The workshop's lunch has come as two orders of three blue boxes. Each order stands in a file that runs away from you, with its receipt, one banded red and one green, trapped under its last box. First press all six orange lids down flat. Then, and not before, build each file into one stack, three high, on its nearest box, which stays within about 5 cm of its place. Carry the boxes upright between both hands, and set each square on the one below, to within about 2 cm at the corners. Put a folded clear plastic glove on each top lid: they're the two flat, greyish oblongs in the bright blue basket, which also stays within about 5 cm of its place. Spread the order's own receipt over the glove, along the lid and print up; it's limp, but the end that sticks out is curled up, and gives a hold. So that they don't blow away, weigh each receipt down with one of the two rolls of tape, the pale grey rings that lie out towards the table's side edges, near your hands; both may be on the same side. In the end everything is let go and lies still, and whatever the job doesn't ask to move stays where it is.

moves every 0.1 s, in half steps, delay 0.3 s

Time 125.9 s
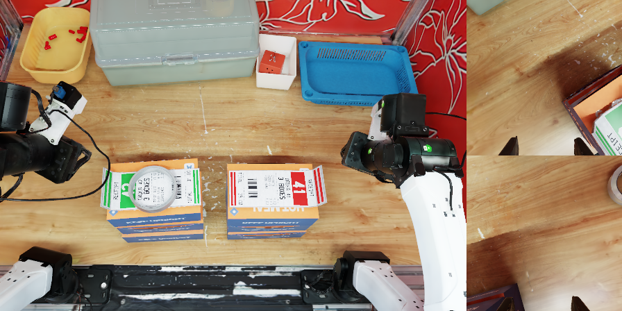C562 R571672351498588547595516474039 L431653334521582553591503459040

R552544548499500497500 L458506524500480500500
R556544550499500497500 L457508526500478500500
R556542550497502497500 L457510526500478500500
R556542550497502497500 L457510526500478500500
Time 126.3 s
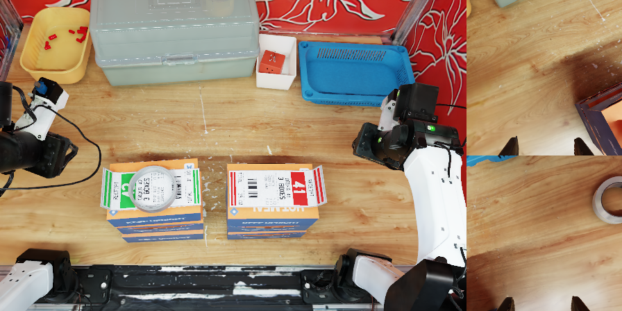C562 R580679359501589545595514471039 L423654336514582555596503471040

R557534552498506495500 L456508525500478500500
R560524556498508493500 L457508526500478500500
R557520552499510491500 L460508525500478500500
R547516540498508493500 L469506520500482500500
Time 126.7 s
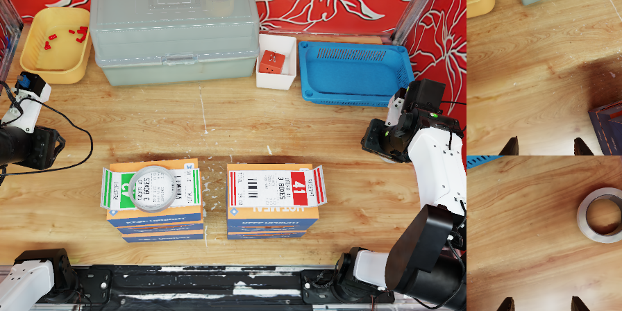C562 R589688366503591540594511468039 L416655339508582557598503483040

R541514527497510492500 L470506516500482500500
R535512520495512491500 L471504514500484500500
R531512519494512493500 L473506513498484499500
R529514514493512495500 L477506510498486499500
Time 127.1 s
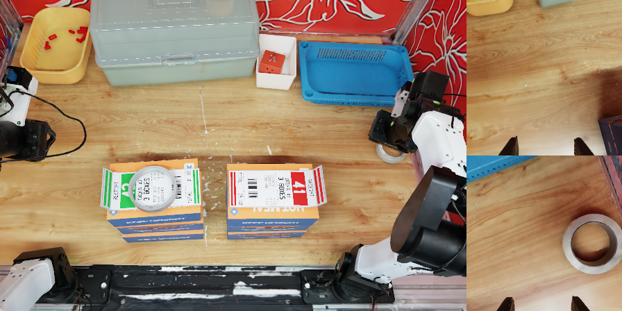C562 R596691374507592539593508465039 L412655342503581558599503490040

R524512510493512495500 L479506509498488499500
R523512507493512495500 L480504507498488499500
R521510506495514496500 L482504508498488499500
R520512508494512498500 L484504509498488499500
